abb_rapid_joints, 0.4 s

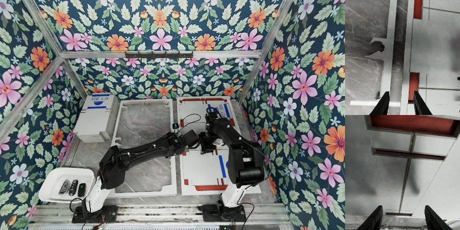R joints 6 100 70 -58 -17 90, 309 -225 84, -1 29 -96, -99 -10 -2, 59. L joints -62 125 109 -53 -26 -63, 309 -97 119, 53 -5 -84, 8 -99 11, 36. Camera -107 -62 916, 62 0 -79, -1 -100 0
T_ROB_R: MoveAbsJ [6.2,99.9,70.0,-58.0,-17.1,89.8], vmax, fine, tool0;
T_ROB_R: g_MoveTo 59.5;
T_ROB_L: MoveAbsJ [-61.7,125.4,108.8,-53.5,-26.4,-62.7], vmax, fine, tool0;
T_ROB_L: g_MoveTo 35.6;

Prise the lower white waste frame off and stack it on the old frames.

T_ROB_R: MoveAbsJ [6.2,99.9,69.9,-58.0,-17.1,89.8], vmax, fine, tool0;
T_ROB_R: g_MoveTo 59.8;
T_ROB_L: MoveAbsJ [-62.3,131.7,117.0,-62.0,-24.9,-60.1], vmax, fine, tool0;
T_ROB_L: g_MoveTo 36.2;
